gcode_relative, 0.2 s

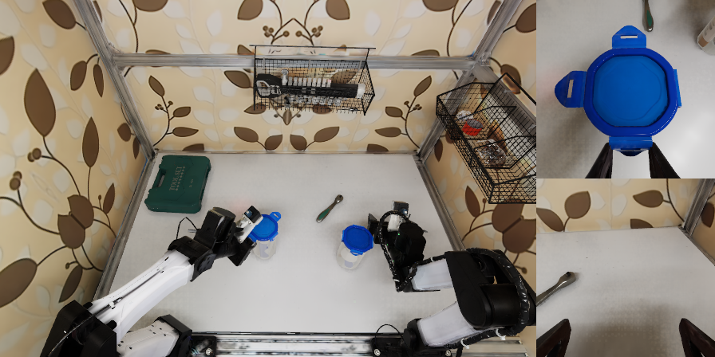R 363 -305 93, 94 -7 -34, -8 -100 -1, 95. L 257 126 136, 49 -47 -73, -70 -71 -1, 33. Camera -134 67 885, 64 1 -77, 1 -100 0

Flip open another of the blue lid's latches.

T2 G91 G1 X5.0 Y7.3 Z3.9 A4.3 B3.7 C-4.6 S25.7
